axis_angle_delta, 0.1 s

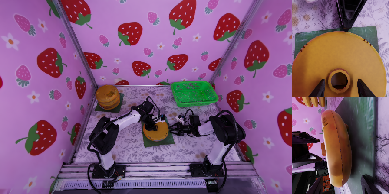R 257 -113 42, 10 96 -27, -3 -27 -96, 57. L 267 4 81, -1 -55 -84, -100 -3 3, 50. Camera -118 77 874, 64 -1 -77, -1 -100 0

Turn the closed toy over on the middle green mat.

right rotation: 0.13 -0.93 0.34 0.1; gripper: 5.8
left position: 0.3 -0.3 2.3; rotation: -0.59 -0.79 -0.16 2.6; gripper: 5.0
